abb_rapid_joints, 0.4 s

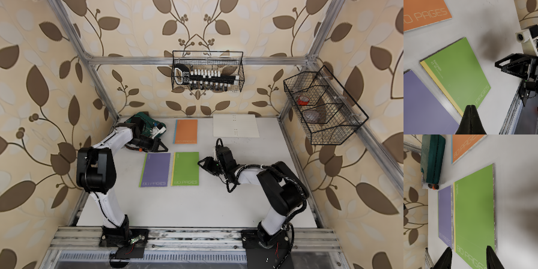R joints 31 96 40 19 -21 55, 325 -32 72, 44 70 -56, -1 -62 -79, 38. L joints -4 109 84 -56 49 17, 376 156 135, 6 -76 -65, -45 -60 66, 0. Camera -142 -38 884, 64 1 -77, 1 -100 -1
T_ROB_R: MoveAbsJ [31.4,96.3,40.3,19.5,-21.2,55.2], vmax, fine, tool0;
T_ROB_R: g_MoveTo 38.4;
T_ROB_L: MoveAbsJ [-3.8,108.6,83.8,-56.3,49.2,16.9], vmax, fine, tool0;
T_ROB_L: g_MoveTo 0.0;

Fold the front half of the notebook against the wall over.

T_ROB_R: MoveAbsJ [28.8,103.0,54.0,4.0,-14.0,46.1], vmax, fine, tool0;
T_ROB_R: g_MoveTo 50.2;
